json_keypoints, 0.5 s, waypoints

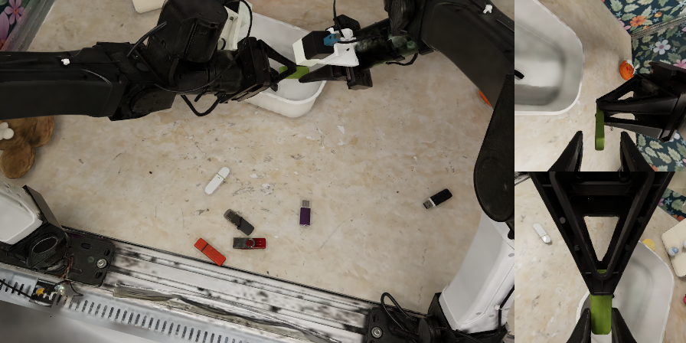R 345 -31 151, -12 78 -61, 84 41 35, 17. L 319 7 170, 53 -69 -49, -4 -59 80, 35. Camera -90 -55 733, 39 9 -92, 24 -97 0
{"right": {"points": [358.9, -125.0, 225.0, 328.8, -39.1, 144.7, 360.3, -23.8, 158.0]}, "left": {"points": [254.5, 89.6, 228.3, 317.6, -9.7, 192.1, 319.8, 23.0, 147.9]}}

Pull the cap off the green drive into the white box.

{"right": {"points": [359.1, -125.6, 225.2, 336.5, -36.0, 147.9, 353.3, -27.9, 155.0]}, "left": {"points": [254.5, 88.6, 224.3, 318.0, -0.2, 173.6, 318.8, 11.7, 157.6]}}
